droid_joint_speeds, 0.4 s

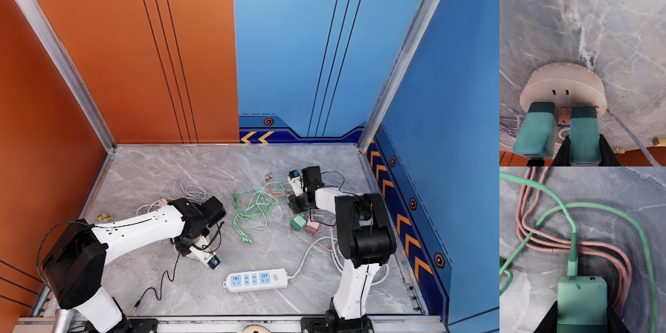R joints 6 109 61 -14 -8 -13, 421 -238 20, 45 18 -87, 36 -93 -1, 39. L joints -45 97 66 -60 -19 86, 243 135 76, 23 24 -94, -74 67 -1, 25. Camera -124 -61 875, 65 0 -76, 0 -100 0

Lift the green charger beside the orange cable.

[0.00, 0.00, 0.00, 0.00, 0.00, 0.00, 0.71, 0.01, 0.03, -0.05, 0.08, 0.00, 0.01, 0.85]
